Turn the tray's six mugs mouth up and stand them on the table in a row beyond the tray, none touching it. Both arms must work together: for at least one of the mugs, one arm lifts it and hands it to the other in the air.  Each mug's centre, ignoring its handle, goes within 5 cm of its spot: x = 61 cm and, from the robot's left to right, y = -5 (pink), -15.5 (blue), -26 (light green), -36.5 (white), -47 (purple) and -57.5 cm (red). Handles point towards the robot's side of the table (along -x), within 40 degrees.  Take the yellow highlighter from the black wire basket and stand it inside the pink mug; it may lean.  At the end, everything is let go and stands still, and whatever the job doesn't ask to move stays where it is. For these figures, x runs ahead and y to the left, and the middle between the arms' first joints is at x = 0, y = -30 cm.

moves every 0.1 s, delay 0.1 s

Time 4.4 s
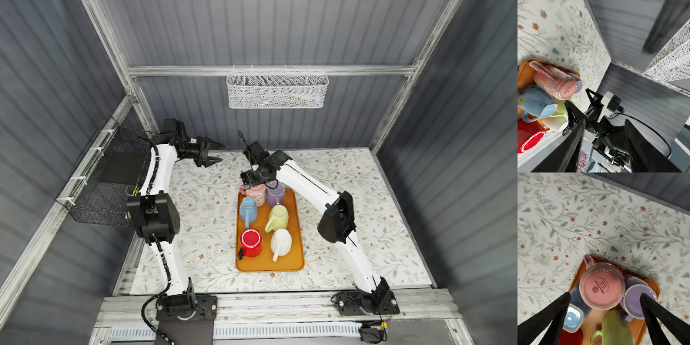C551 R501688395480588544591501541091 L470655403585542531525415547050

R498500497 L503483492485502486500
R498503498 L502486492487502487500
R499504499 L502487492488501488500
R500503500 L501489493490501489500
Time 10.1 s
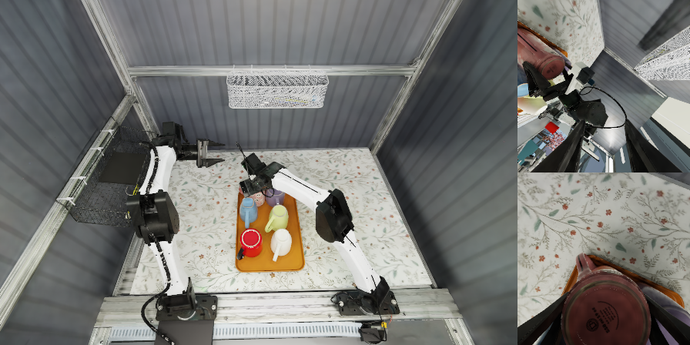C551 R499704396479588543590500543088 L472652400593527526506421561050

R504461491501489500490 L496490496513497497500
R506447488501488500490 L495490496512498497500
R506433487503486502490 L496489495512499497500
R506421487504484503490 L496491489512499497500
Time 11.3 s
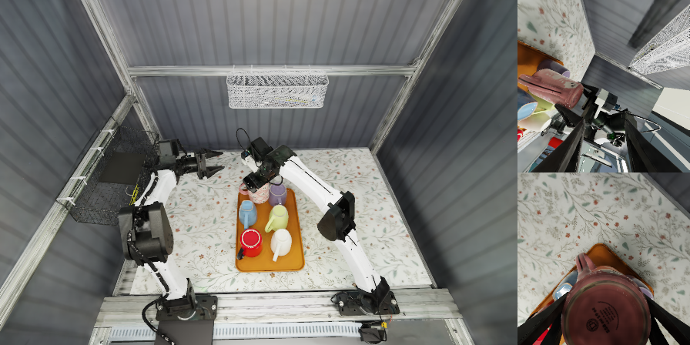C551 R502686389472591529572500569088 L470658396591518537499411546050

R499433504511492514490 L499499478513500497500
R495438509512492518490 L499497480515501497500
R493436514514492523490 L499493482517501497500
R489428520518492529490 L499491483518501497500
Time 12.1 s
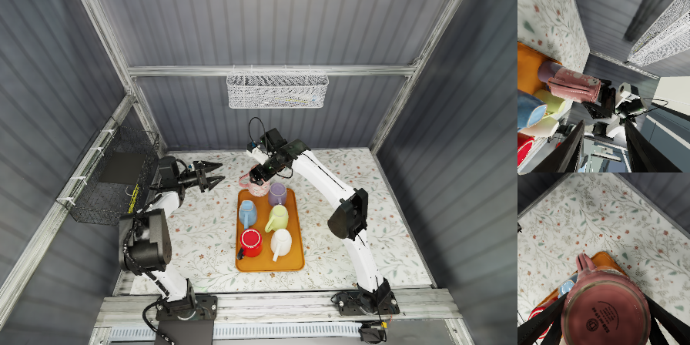C551 R503678394455584529565508576088 L470664389591508540494406533050

R485431517521492527490 L500492487511501499500
R484428521525490531490 L501494487512501498500
R487423522525492528490 L500491490510501499500
R487419518524494524490 L499488494509501499500
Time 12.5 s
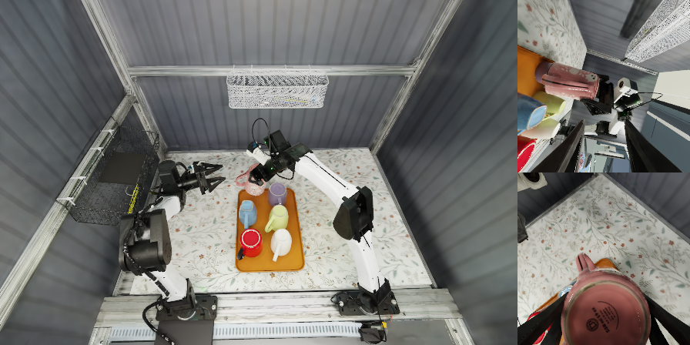C551 R502680396445578529560513579088 L471665387592504540493404528050

R486417511522495520490 L499491495506501500500
R487421505519496518490 L499495495504501500500
R489425500517496516490 L498498496
R490428507520494520490 L499499496504500499500
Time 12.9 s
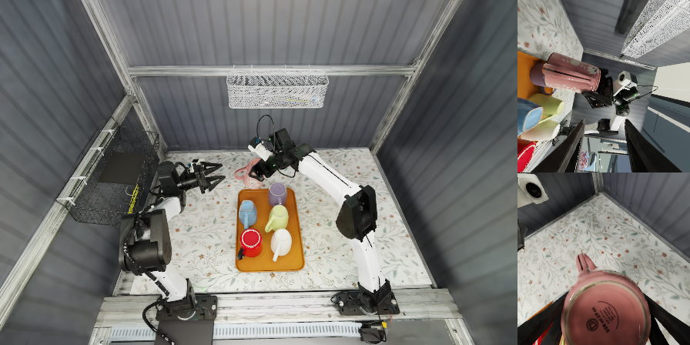C551 R501675400438571533557512581088 L471662386592502539492403522050

R491437514523492523490 L500499497504500499500
R492453520524490524490 L501500498503500499500
R495469525524490522490
R497476526525490521490 L500502502
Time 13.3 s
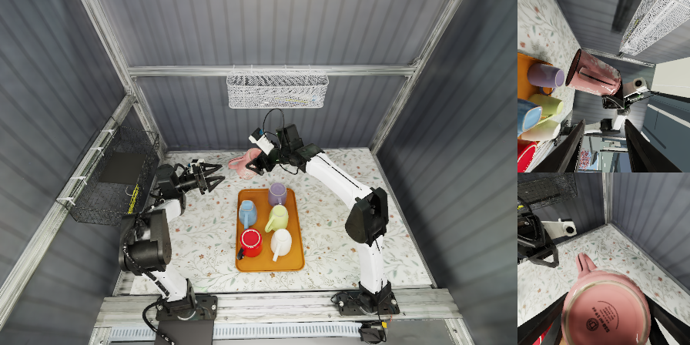C551 R498662401423552537548509588088 L471661385592500539492402518050

R497473522527489521490 L500504502
R494466517530488521490 L500505503
R494463513533487521490 L500505503
R495466510533487520490 L500503502
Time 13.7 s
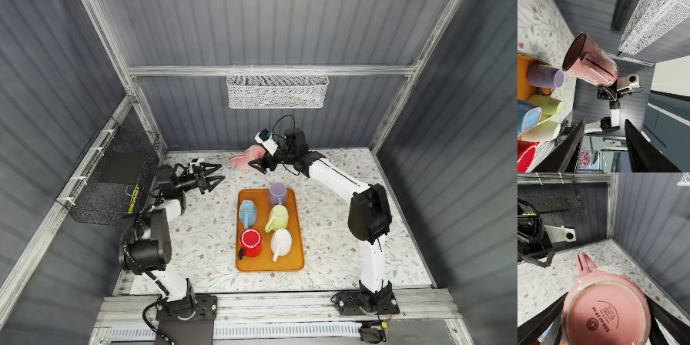C551 R498663407413534536538501592088 L471661385592499539492402518050

R497474507533487518490
R499482506532488516490
R499492505531489514490
R500500503530489512490
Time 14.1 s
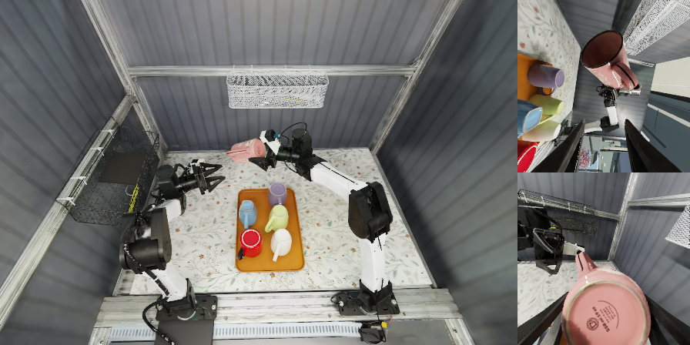C551 R497655407404509528526481595088 L471662385592499539492402518050

R501505500529490511490
R502506498529491511490
R502508495529492511490
R502509495529493510490
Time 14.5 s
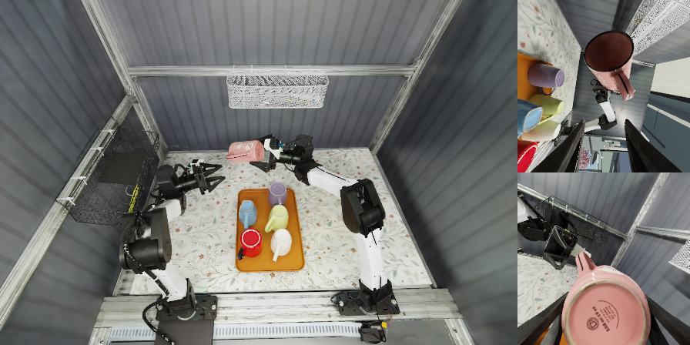C551 R497656404401492511514457589088 L471662385592499539491402519050

R503509498521497508490
R504510501517499506490
R504509504514501506490
R504512506512502506490
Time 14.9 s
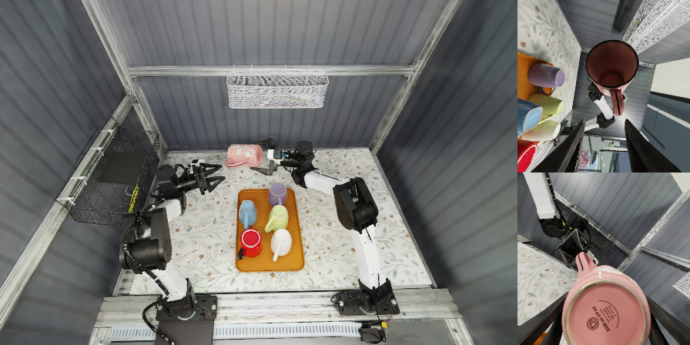C551 R497656400401485500508441580088 L471662385592500539491402519050

R502516508510503505490
R502515511505505504490
R502514512504505504490
R502513512505506505490
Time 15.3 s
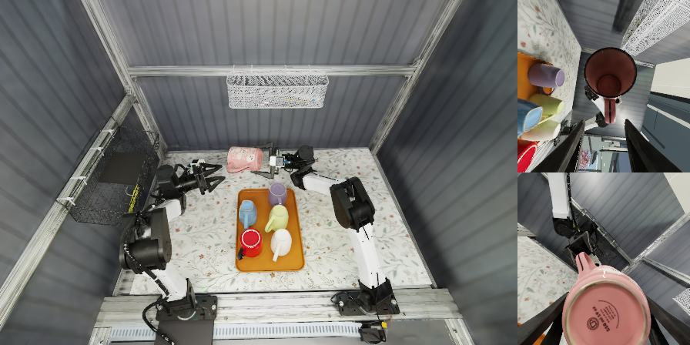C551 R497658396402483492506431573088 L471662385592500539491402519050

R501514515502506504490
R500514517499507503490
R500512519497508503490
R501509520496509503490
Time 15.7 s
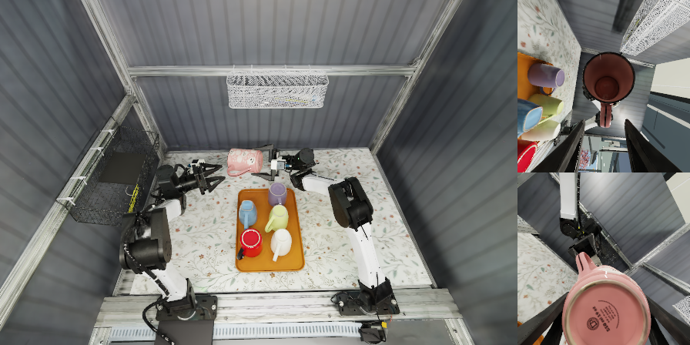C551 R497659395402483488505427568088 L471662385592500539491402519050

R500509521495509503490
R500510521495509503490
R500508521495509503490
R501503519495509503490
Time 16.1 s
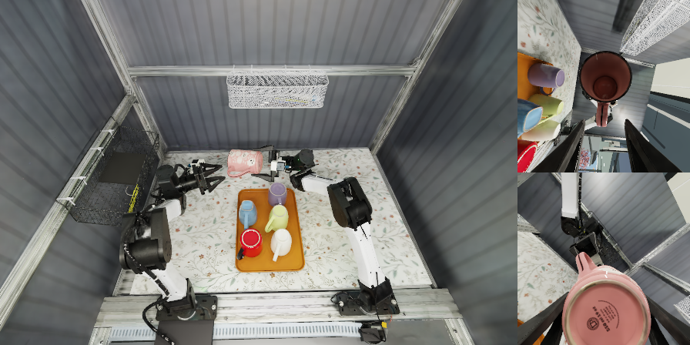C551 R497661395402483489505427568088 L471662385592500539491402519050

R501495516497508504490
R501490512499506504490
R500491508499504503490
R500496504499502501490
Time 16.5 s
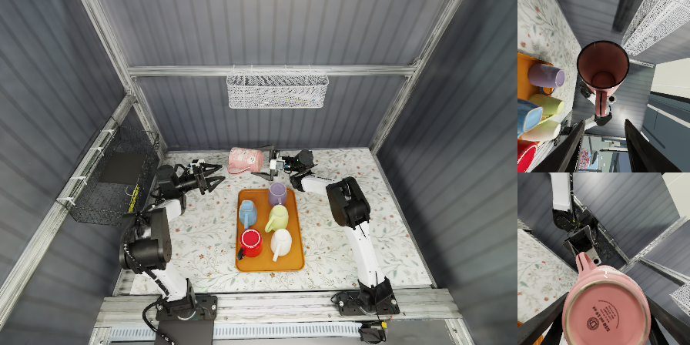C551 R497661399402480495511428569088 L471662385592500539491402519050

hold
R500502499
R500502499
R500503499
R500502499
R500502499
R500502499
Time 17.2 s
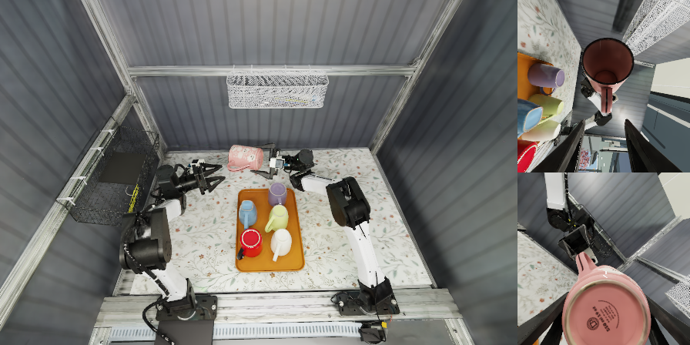C551 R497661400402479497513429569088 L471662385592500539491402519050

R500502499
R500501498
R500501498
R500501498 L505499503502499501486
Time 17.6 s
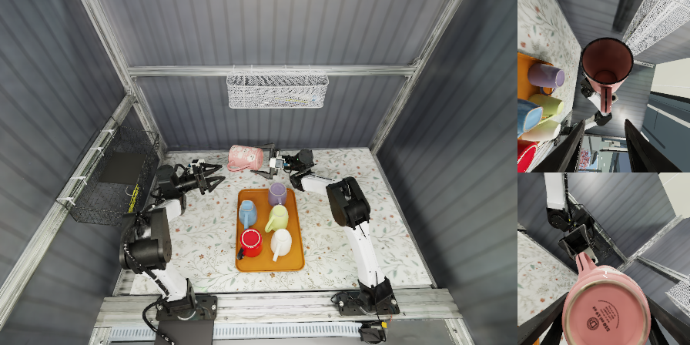C551 R497661400402480497512429570088 L471662385592500539491402519050

L510499507503499501486
L515499510503499502493
R500501498 L518498512503499501500
L516500512
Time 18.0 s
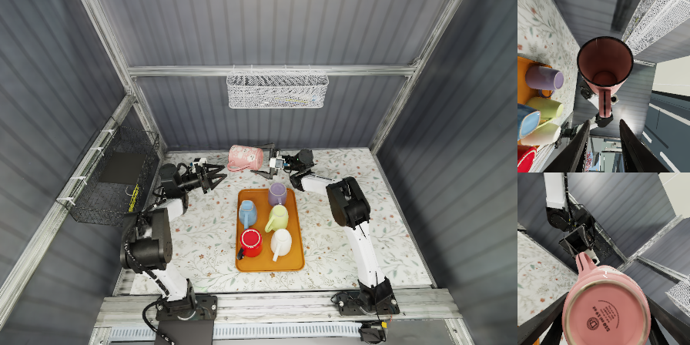C551 R497661400402480497512429570088 L474661386592499539493402516036

L513503512501498501500
L510506512
L506506510
L506506508
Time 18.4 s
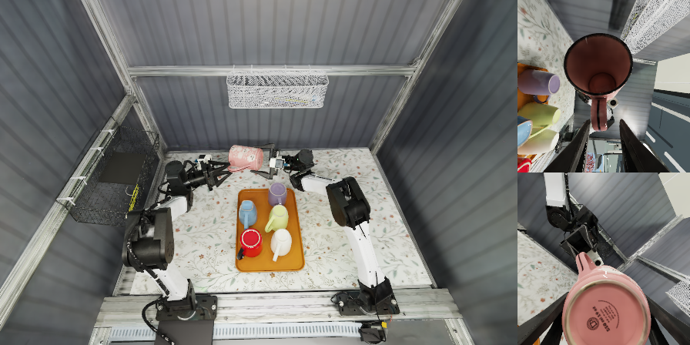C551 R497661400402480497512429570088 L478660388592499539493401513036

L507506508
L509505508
L510505508
L507505507
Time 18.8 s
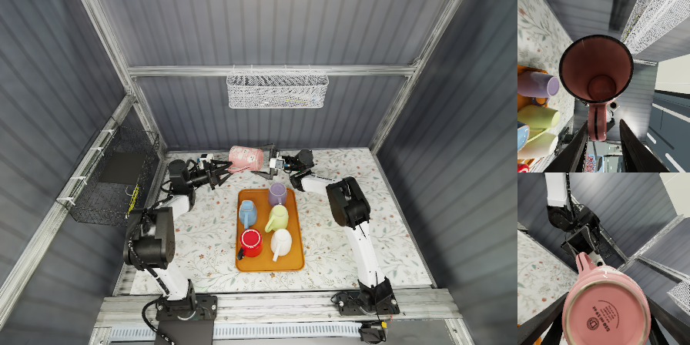C551 R497662400402480496512430570088 L480660389592499540494401513036

L504505506
L501505505
L501505504
L501505504
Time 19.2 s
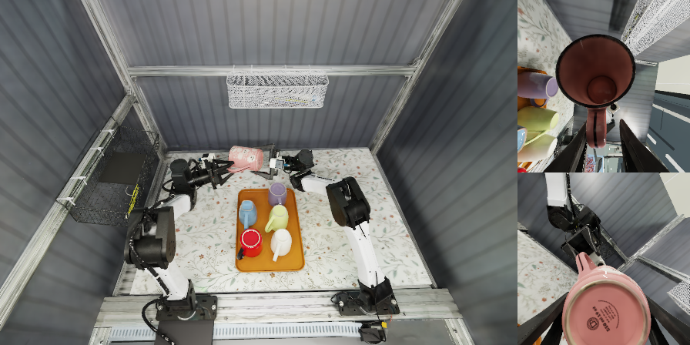C551 R497662400402480496512430570088 L481661390592499540494401513036

L501505503
L501503502
hold
hold
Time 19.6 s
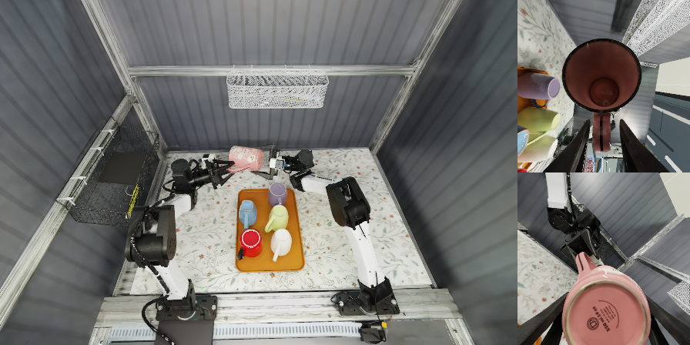C551 R497662400402480496512430570088 L481662391591500540494401515036

hold
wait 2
L500500500500500500464
L500500500500500500464
L500499500501500500484
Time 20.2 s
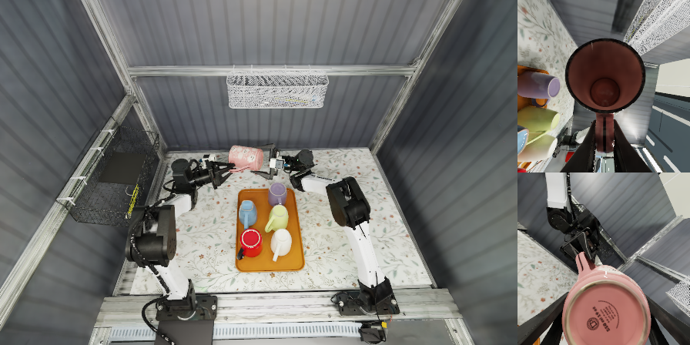C551 R497661400402480496512429569088 L482662391592500540493402516016

L499498500502500500484
L499498500502500500485
hold
R500501500498500500514 L500498500
R500501500498500500505 L500498500
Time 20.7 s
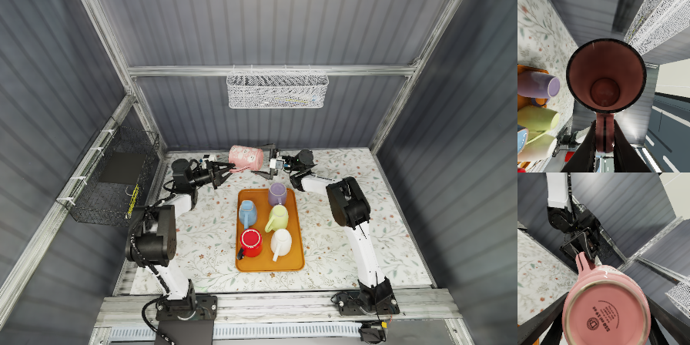C551 R497661400402480496512428569088 L482662391592500540493402516016

R503502500 L499497500
R506504501 L499494499503500500490
R516505500496502499500 L496489499504500500490
R527508501495503499500 L492484499504500500490
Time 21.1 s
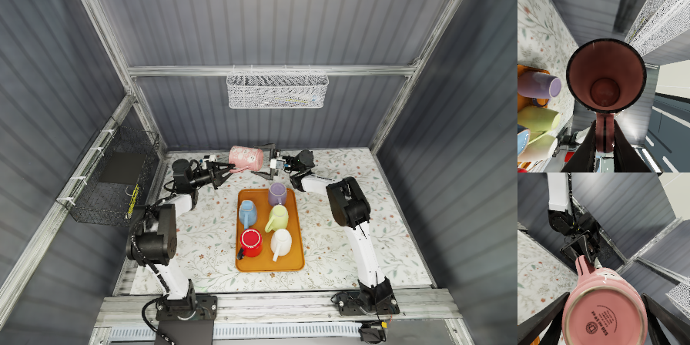C551 R498661399402479496512429569091 L482663391592501540493402517016

R538510502490507498500 L487484504506497502490
R543512504486511498500 L481484510508494504490
R544514504481514497500 L477489518511489509490
R542514505479516497500 L477492524515485513490
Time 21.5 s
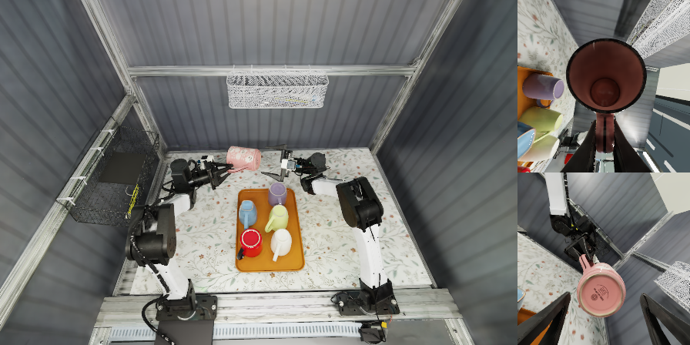C551 R510660398402480505517434573091 L479665393590503543495402517016

R541518506476517497500 L478497528516483516490
R542524509474518496500 L477501529517482519490
R528527511478514496500 L482495521514487515490
R529530510478514496500 L482495521514488516490
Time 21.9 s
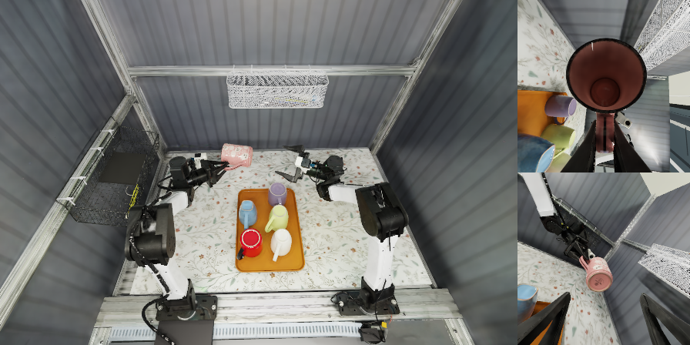C551 R526657397405483526531446578091 L473670401580513559509401509016

R532534509476514496500 L481495522514488518490
R526535506478511496500 L485490519513491515490
R532532507479513497500 L485490520513492517490
R535534505477514497500 L485490520513492520490
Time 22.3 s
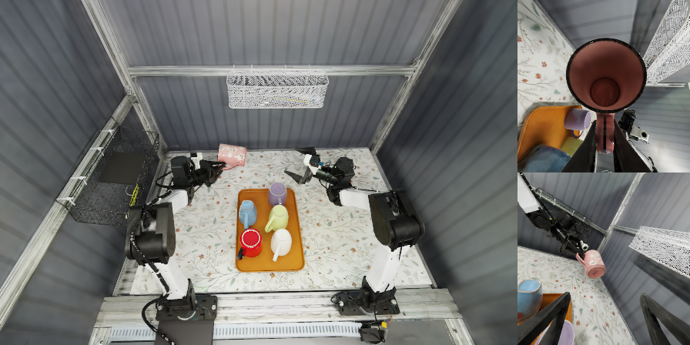C551 R535659398409488541541457580091 L468676406570523567523403508016

R529535503479511497500 L488486517513494517490
R532534503478512497500 L488486517513495518490
R534536502477513497500 L488487517512495520490
R530538500478511497500 L490483516512497517490
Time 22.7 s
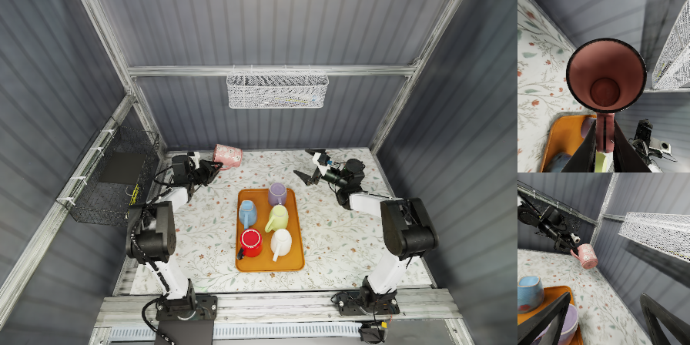C551 R544661398415495552551466579091 L464681409561532572538408509016

R533537500478511497500 L491483516512497519490
R535539498477512497500 L493483516512498520490
R530540497478510498500 L495481515511499518490
R533540495477511498500 L495481515511500519490
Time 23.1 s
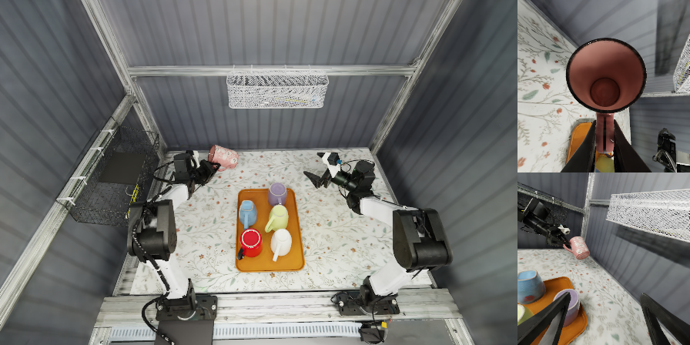C551 R558664397425505565563477574091 L460686412549544575556418511016

R535541493476511499500 L494481516510500520490
R531540493477510499500 L495479515510500518490
R533539490477510500500 L495480516509501520490
R530539489477509500500 L495481515509501521490
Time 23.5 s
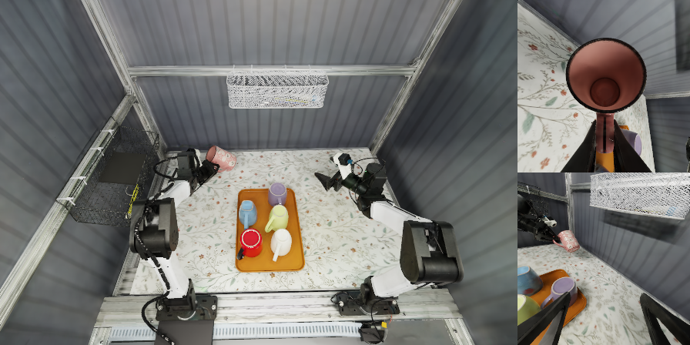C551 R567667396433513573572485568091 L458690414541552575569429512016

R524538489479507500500 L496479515509501517490
R516535491482505501500 L495480514508502519490
R509534492484502501500 L495481515507502522490
R505532493486500501500 L494482516507503525490
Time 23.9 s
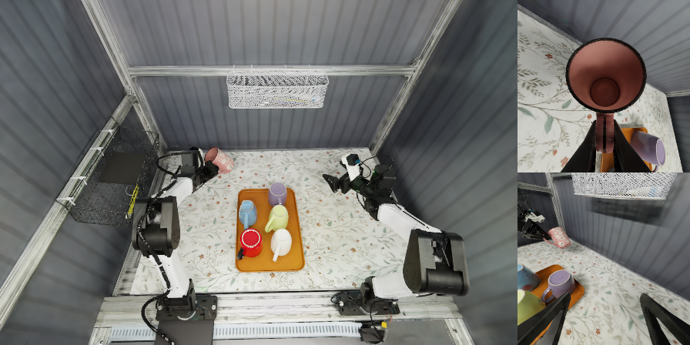C551 R576670394441522578578493562091 L456693415531561573582444512016

R503528495488499501500 L494483516506503526490
R499525495491498501500 L494485514505504526490
R498523496492498501500 L494485513504504525490
R498521496493498501500 L495482512505503519490
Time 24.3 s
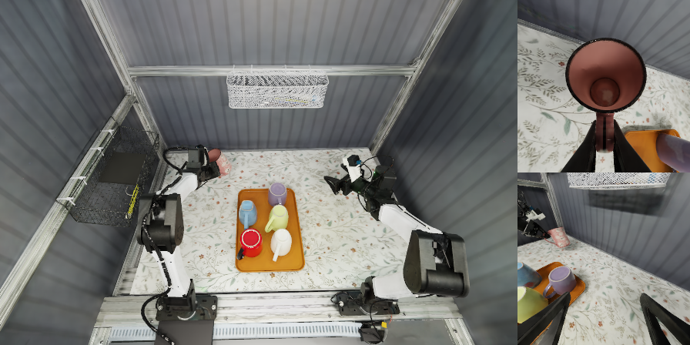C551 R577672393442525577579496561091 L455697416517570569594468510016

R498521496493498500500 L495481512505502517490
R498520497494498500500 L496479513505502515490
R498516498495498500500 L497479514505502516490
R499513499496498500500 L498477514507502512490
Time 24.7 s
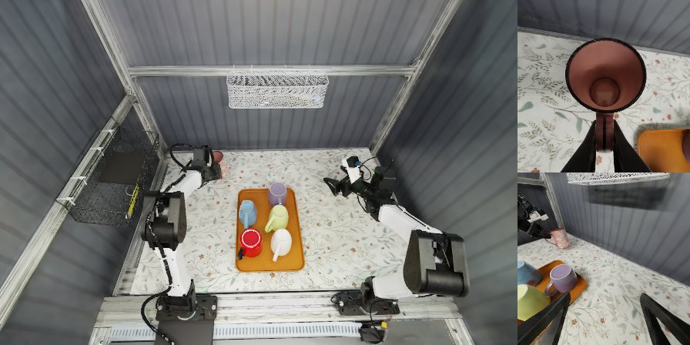C551 R577674393442528576579499561091 L453701416507576565599486506016

R499508499 L498477513507502511490
R498503499 L498478513506501510490
R498499500 L498476514507500507490
R498498500 L499475514508499504490
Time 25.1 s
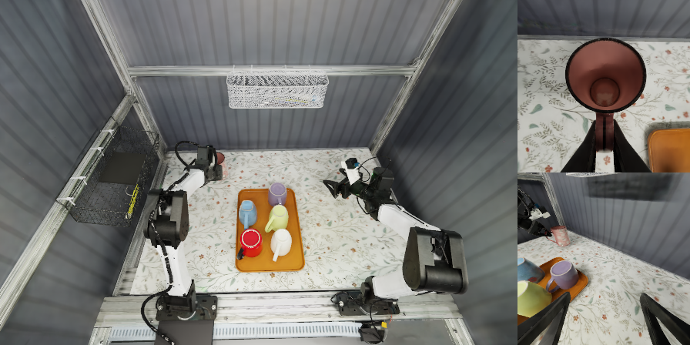C551 R577677392441530575579501562091 L453703416500578563600498502016

L499473513508499502490
L499472513509498501490
L500472513509498500490
L500472514509498499490
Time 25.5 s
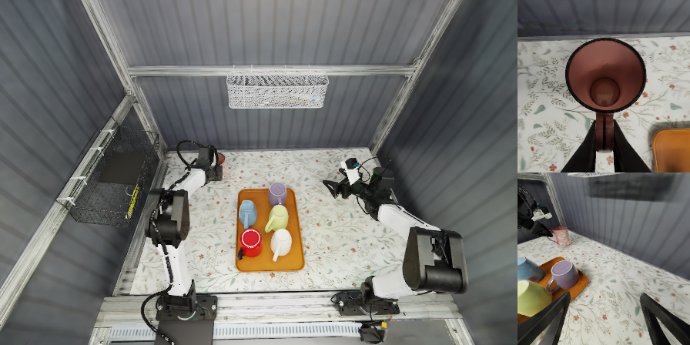C551 R577677392441530575578500562091 L453703416499578562600501501016

L501473513509498499490
L501477510508498499490
L501483506506499499490
L500488503504499499490
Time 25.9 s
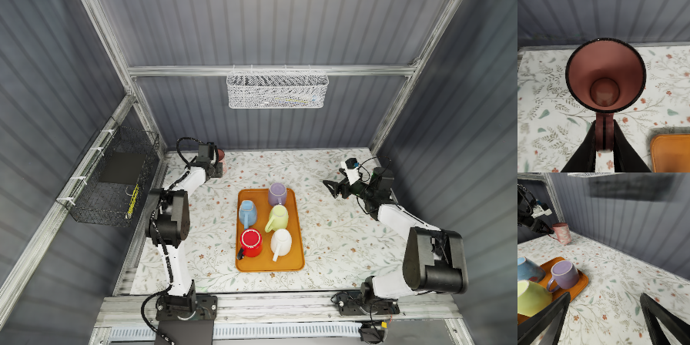C551 R577677392441530575578500562091 L453699419498575566600501501016

L500489502503499499490
L500489502503499499490
L500490502
L500490501
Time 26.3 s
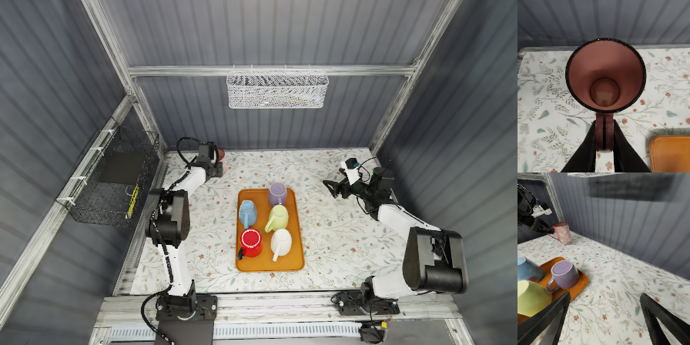C551 R577677392441530575578500562091 L453699419498575566600501502016

L500491501
L500494501
hold
hold
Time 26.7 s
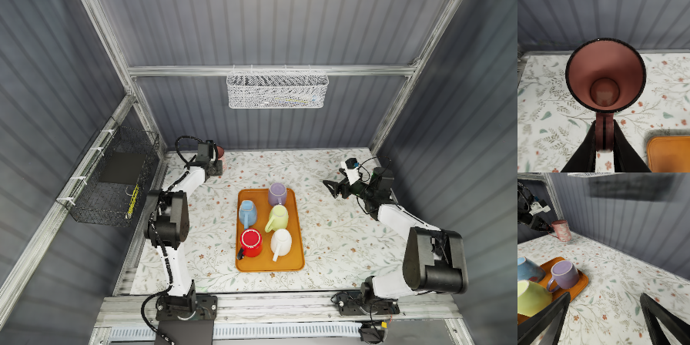C551 R577677392441530575578500562091 L453696419498573568600500503016

L500503500
L500503500
L500503500
L500503500
L500503500
L500503500
L500503499
L500503499
L500503499
L500503499
L500506500
L500509501
L500517502
L500523503
L500529503
L499535501
L499538498496500500490
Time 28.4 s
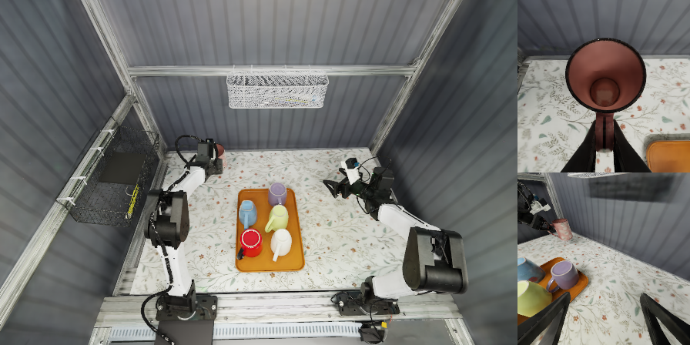C551 R577677392441530575578500562091 L453695422498570571600500503016

L499537495495500500490
L499533493494500500490
L499530494495500500490
L499529493495500500490
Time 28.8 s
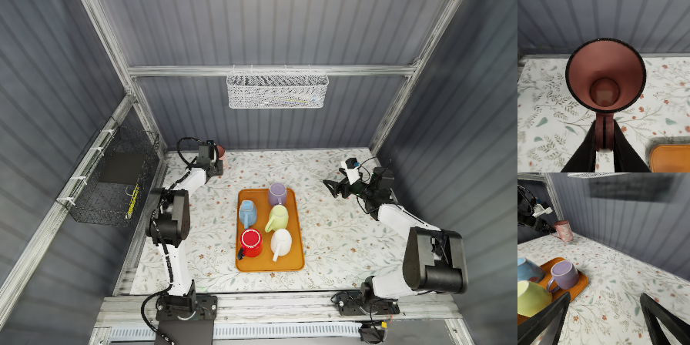C551 R577677392441530575578500562091 L453698422498570571600500503016

L499530493494500500490
L498531492494500500527
L498531492494500500527
L498528488493500501521
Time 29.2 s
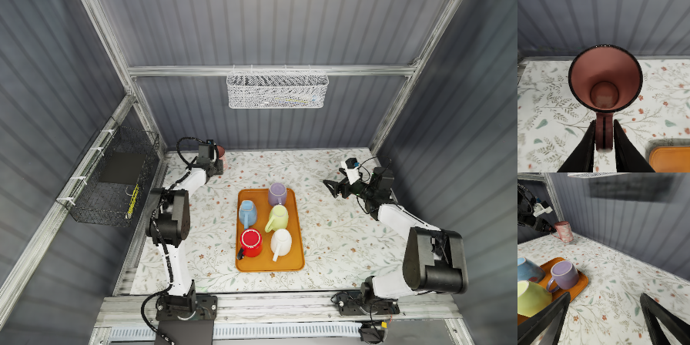C551 R577677392441530575578500562091 L453695425499566575600499503041

L498533477487500501500
L498529466485500500500
L499520459485500498500
L499518454485499492500
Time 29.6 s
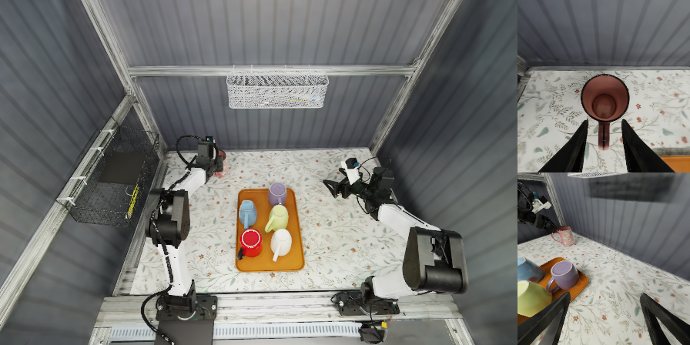C551 R577677392441530575578500562091 L453690425499562578600498503042

L500523453485499486500
L503535455483499479500
L504544457482499475500
L504545460483498472500
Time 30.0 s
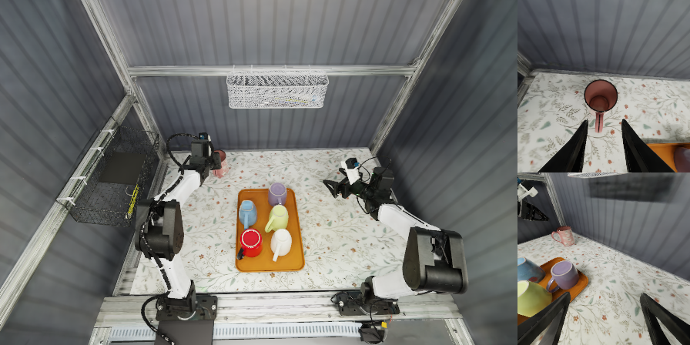C551 R577677392441530575578500562091 L454680419505558581599486504042

L506540462485499471500
L509535464486500470500
L511530466487500469500
L512530466486501468500
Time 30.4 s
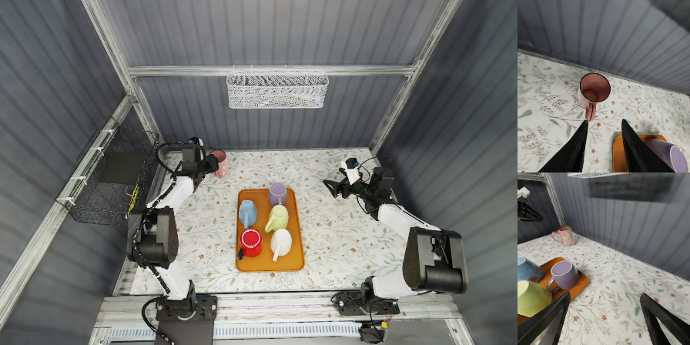C551 R577677392441530575578500562091 L454678414517554582592461507042

L513531466485502468500
L513532467484503468500
L514531467484504468500
L515530467483505467500
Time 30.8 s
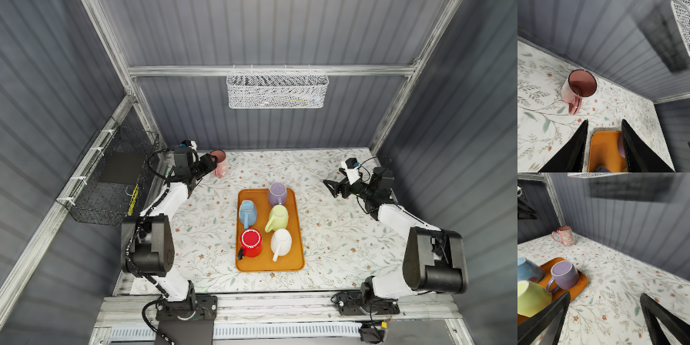C551 R577677392441530575578500562091 L456673410531545584577437506042

L516529467482506467500
L516528468482508467500
L516527468481509467500
L516527467480510468500
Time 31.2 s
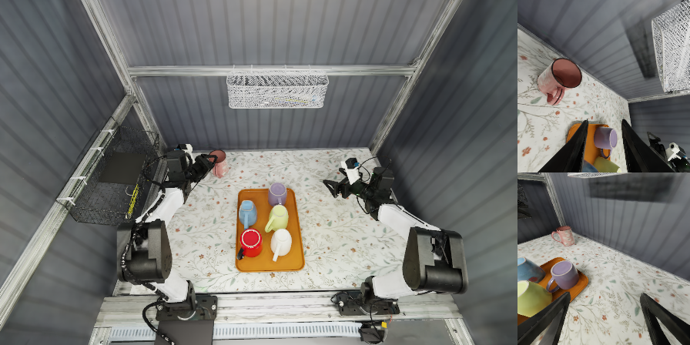C551 R577677392441530575578500562091 L459668405545535582556417504042

L516526466479511468500
L516525466478512469500
L516524466477513469500
L516524466476514470500
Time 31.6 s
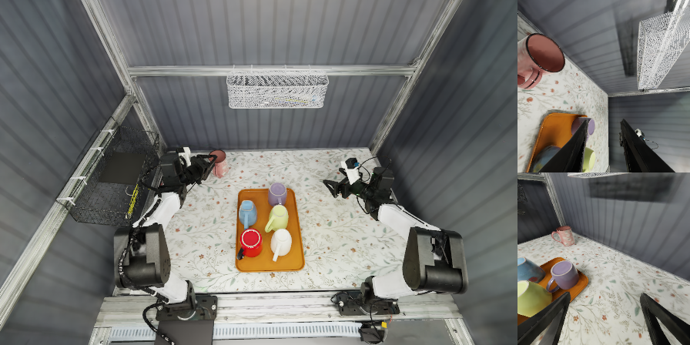C551 R577677392441530575578500562091 L461662400559523577532405504042

L515524465475515470500
L513527468475515474500
L511529471475514478500
L509534477478511485500
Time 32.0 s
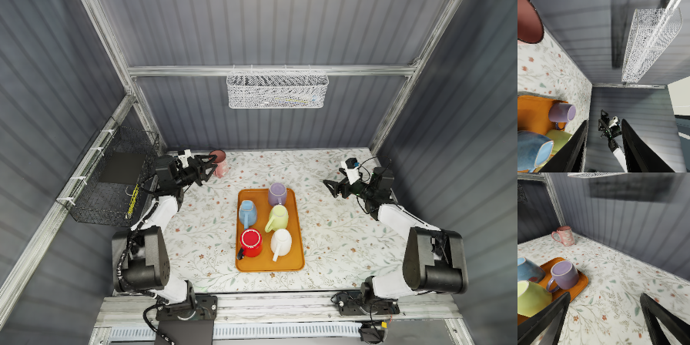C551 R577677392441530575578500562091 L465656394572512568508401508042

L506539481479508490500
L504542484480506493500
L502544486481504495500
L502544486481504495500
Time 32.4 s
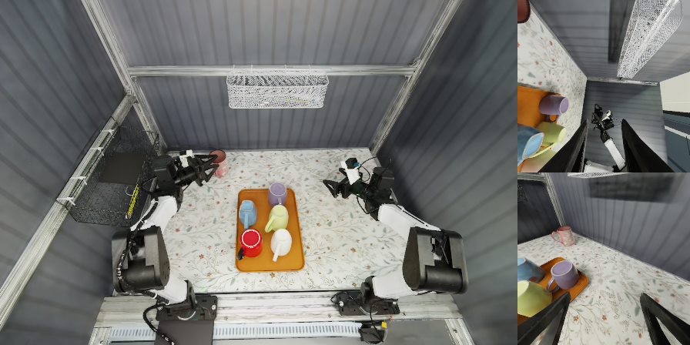C551 R577677392441530575578500562091 L466655393575510565504401510042

L501544487482504496500
L501540489483503496500
L501531493486502497500
L501524496489501498500
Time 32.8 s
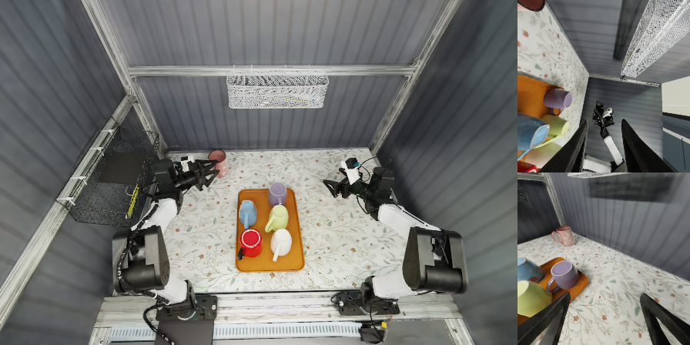C551 R577677392441530575578500562091 L466661390578513562502402519042

L501518498492501498500
L500513500494500499500
L500507500497500500500
hold
